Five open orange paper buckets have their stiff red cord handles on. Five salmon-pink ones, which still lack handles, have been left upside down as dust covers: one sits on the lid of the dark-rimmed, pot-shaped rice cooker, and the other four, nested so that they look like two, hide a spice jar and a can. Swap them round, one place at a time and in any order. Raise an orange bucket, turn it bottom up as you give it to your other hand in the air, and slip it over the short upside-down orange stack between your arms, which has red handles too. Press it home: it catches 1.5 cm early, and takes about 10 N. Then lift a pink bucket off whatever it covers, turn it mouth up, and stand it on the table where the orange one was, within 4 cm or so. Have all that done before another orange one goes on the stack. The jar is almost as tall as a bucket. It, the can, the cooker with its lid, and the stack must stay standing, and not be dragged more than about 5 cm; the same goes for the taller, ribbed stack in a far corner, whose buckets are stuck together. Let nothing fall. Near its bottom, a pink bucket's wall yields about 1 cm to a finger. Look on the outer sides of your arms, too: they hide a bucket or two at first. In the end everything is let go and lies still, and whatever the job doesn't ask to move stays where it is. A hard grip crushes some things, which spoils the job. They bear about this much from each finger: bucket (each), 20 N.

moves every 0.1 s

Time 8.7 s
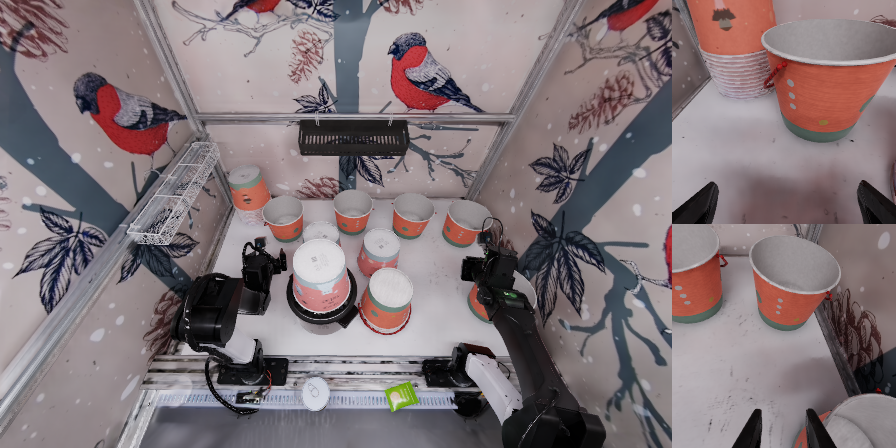C549 R610671358528559576596483478027 L435696383490532594599500511091

R508502441473496499500
R502504452478495500500
R497505462482495501500
R494505477488495502500
R494501488493496501500
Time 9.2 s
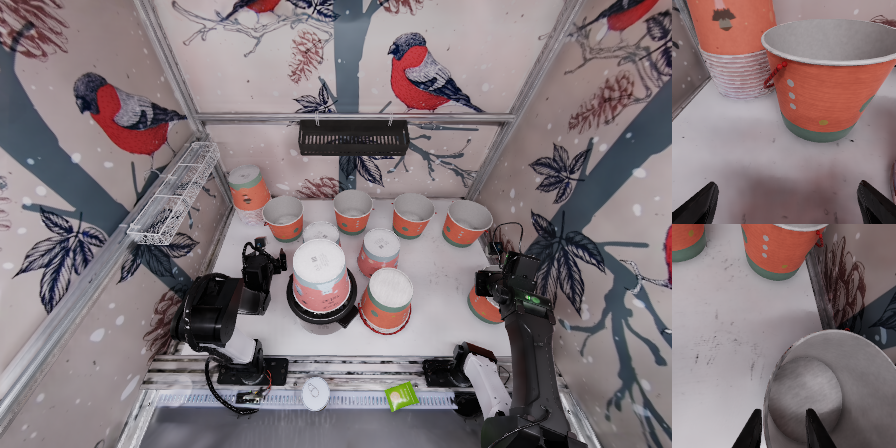C549 R613673343528574561596478483027 L435696383490532594599500511091

R494498495498496501500
R496494498
R497493499
R497493500
R498493500
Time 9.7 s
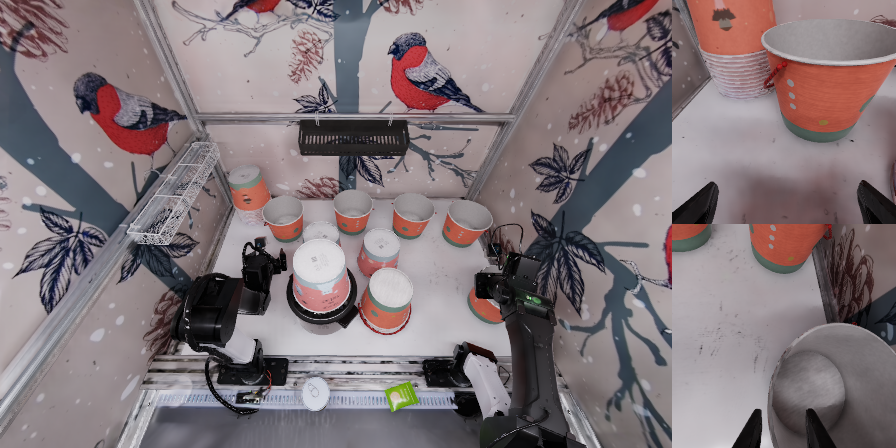C549 R612673342526576560597479486027 L435696383490532594599500511091

R499494501
R499497501
hold
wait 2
R500505501500501500509
R499511502500501500509
